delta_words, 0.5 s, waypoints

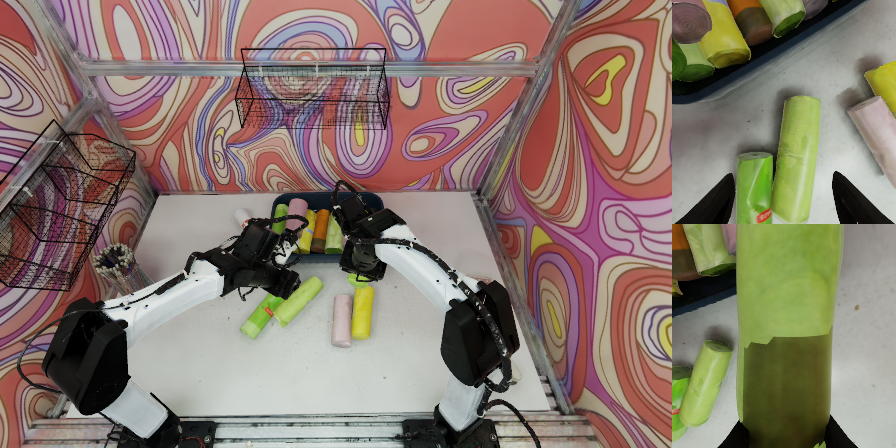R 58 732 453, -4 97 25, 95 11 -29, 38. L -130 762 450, 34 85 40, 83 -7 -55, 68. Camera 885, 0 77 63, 100 0 0

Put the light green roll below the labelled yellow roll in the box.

R right 54 down 14 away 131 tipaway 4 ccw 17 tipleft 1 close 38 L right 7 down 17 near 31 tipaway 3 cw 6 tipleft 3 open 1
